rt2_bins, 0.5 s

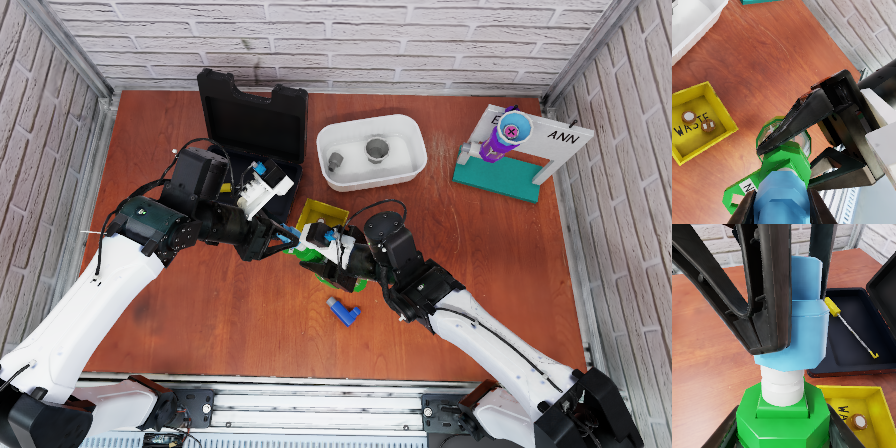R 275 13 188, 27 84 -46, 95 -30 2, 44. L 287 53 241, 7 -77 -64, -69 -50 53, 31. Camera 67 -30 911, 34 0 -94, 2 -100 1

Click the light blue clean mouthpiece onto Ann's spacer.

0 128 128 128 128 128 128 255 127 127 127 128 128 128 255
